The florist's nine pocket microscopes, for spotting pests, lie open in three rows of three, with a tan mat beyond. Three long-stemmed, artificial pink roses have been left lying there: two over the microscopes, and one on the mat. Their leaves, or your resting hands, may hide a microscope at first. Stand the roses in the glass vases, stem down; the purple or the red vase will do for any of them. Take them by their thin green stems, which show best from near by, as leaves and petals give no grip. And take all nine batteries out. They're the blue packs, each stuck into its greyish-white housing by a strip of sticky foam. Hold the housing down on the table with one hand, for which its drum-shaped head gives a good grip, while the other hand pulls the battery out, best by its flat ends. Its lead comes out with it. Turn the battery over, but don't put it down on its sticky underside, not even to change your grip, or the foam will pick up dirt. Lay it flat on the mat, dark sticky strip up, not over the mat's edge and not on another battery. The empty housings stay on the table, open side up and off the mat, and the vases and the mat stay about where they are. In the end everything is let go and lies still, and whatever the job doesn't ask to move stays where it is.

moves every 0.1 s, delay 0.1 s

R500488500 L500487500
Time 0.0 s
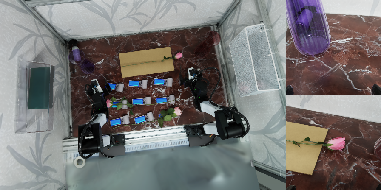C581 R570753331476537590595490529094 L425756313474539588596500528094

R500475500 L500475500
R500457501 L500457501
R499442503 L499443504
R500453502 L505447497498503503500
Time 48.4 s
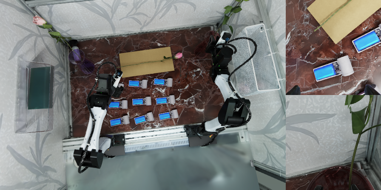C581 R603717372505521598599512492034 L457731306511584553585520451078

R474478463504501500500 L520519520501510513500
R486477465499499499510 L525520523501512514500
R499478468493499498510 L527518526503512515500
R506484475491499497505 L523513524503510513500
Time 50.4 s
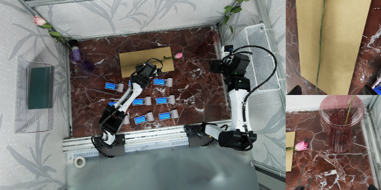C581 R602716335494571570600502506075 L498754331496583556522555420074

R496496481497496498500 L509519507500504507500
R496497482497496498500 L507518505499504507500
R496499483497497498500 L506517506499503506500
R496500483496497499500 L505516505500503506500
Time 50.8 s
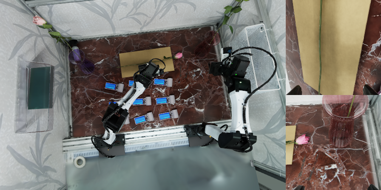C581 R601717332493573568600501509075 L501756333495582557516557419074

R496501483496497499500 L505517504500503506500
R496501483496497498500 L505517503499503506500
R496499485498497498500 L504516503499502505500
R497498487499498499500 L502513503499501504500
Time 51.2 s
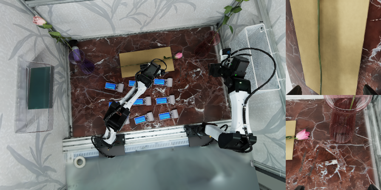C581 R601718330493575565600501510075 L503758334495582557511558419074

R498496489 L499512501499500504500
R497495491 L499512501499499504500
R497495491 L499513500499499504500
R497495491 L499513500499500503500
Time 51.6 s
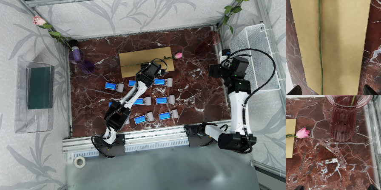C581 R601719329493576565600501510075 L503758335495581558510558419074

R498496492 L498513499498500503500
R498498495 L498508499
R499501497 L498504500
R499502499
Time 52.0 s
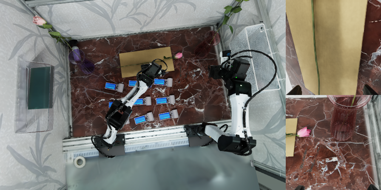C581 R601717328493575565599500511075 L503761334493582557509557419074

hold
hold
hold
L508503510496502494495
L515506521491505489495
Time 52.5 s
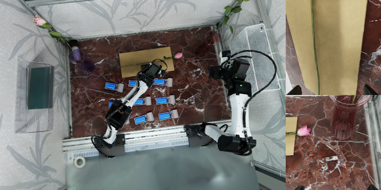C581 R601717327493576565599500511075 L503761335493582557509557418073

L522509529487508484490
L520512530484509482490
L519516525482509482490
L520518518482510483490
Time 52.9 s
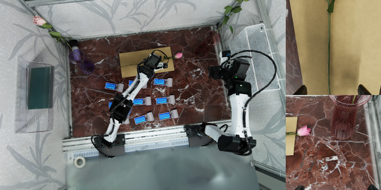C581 R601717327493576565599500511075 L509761345505585552511551415062

L518517508484509487490
L514519500486508490490
L510519497488506493490
L508517498490504494490
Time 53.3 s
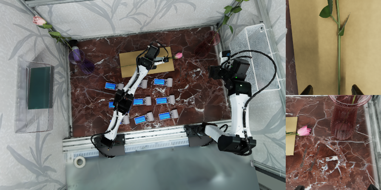C581 R601717327493576565599500511075 L516766354521589541512540409045

L504514499492503496490
L501513498493502497490
L499512497494501498490
L499512498495501498490
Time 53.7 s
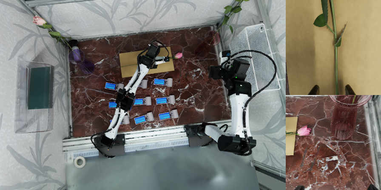C581 R601717327493576565599500511075 L518769355525590537511535407030

L499512499496501498491
L500512500496501498495
L500511500497501498500
L500508500497501498500
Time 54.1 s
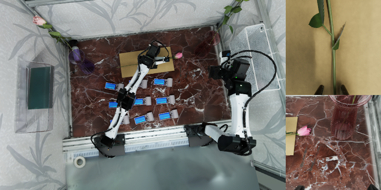C581 R601717327493576565599500511075 L519772355525590536510534407020

L498506498497501498500
L498505498497500498500
L498505497497500498500
L498505497497500498500
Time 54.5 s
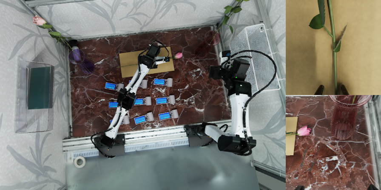C581 R601717327493576565599500511075 L519773356525590536510534407020

L498505497497501498500
L498503498497500498500
L498503498
L498502498
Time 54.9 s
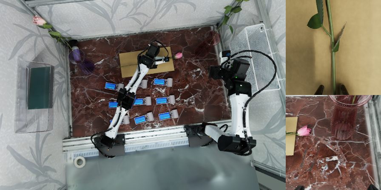C581 R601717327493576565599500511075 L519773356527590534510533406020

L499502498
L499502498
L499502498
L499502499
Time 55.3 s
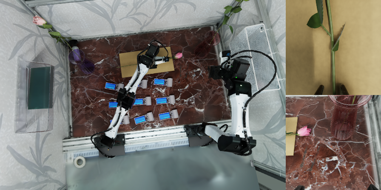C581 R601717327493576565599500511075 L519773355527590534510532406020

L499502499
hold
hold
hold
